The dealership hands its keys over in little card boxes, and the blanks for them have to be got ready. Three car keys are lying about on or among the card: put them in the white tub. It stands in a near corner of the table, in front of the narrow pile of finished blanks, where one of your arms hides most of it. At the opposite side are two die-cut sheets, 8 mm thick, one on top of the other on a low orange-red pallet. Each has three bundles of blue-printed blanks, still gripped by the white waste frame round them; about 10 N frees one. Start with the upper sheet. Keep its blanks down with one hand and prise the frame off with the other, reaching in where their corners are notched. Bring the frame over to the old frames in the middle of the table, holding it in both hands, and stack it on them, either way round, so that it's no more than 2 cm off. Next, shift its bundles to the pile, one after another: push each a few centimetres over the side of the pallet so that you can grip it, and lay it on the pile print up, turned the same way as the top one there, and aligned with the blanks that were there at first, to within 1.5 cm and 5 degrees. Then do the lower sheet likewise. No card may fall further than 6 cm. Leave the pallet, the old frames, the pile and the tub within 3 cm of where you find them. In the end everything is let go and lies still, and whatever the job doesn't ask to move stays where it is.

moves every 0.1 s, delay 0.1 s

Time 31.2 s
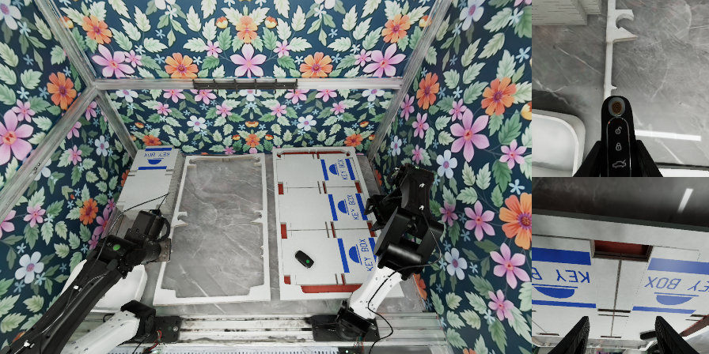C551 R589698355470595500513504401061 L413691333490591540599510503031

L470513480493509498490
L471514481493510497490
L473514482494511497490
L475516482495512496490
L476517484496513496490
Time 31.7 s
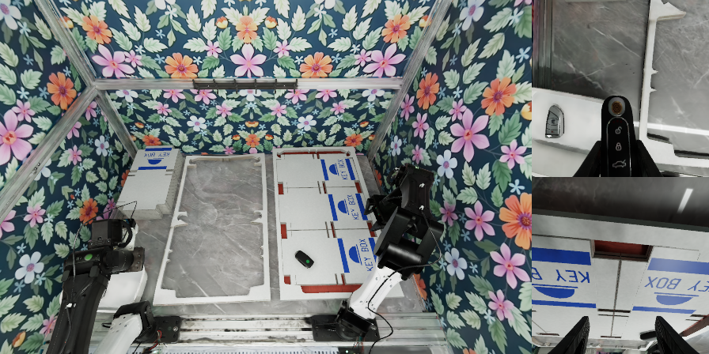C551 R589698355470595500513504401061 L396693325486593534599513505031

L476517486497514495490
L476516488499514495490
L476517489500514495490
L476517490501514495490
L476518493503513495490
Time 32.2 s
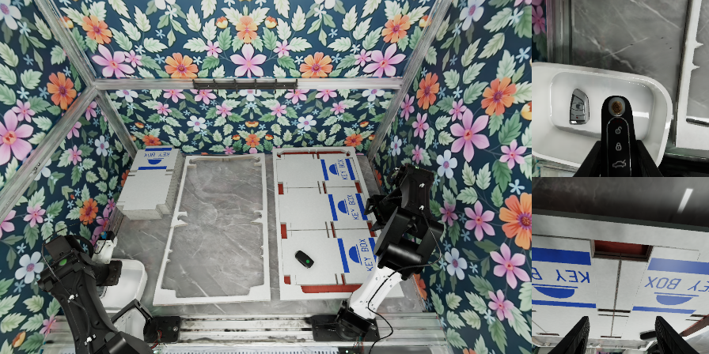C551 R589698355470595500513504401061 L380698314487595527599513502031

L474518496504512496490
L478523500505511497490
L481527503506510498490
L489534507507508499490
L493535509508506499490
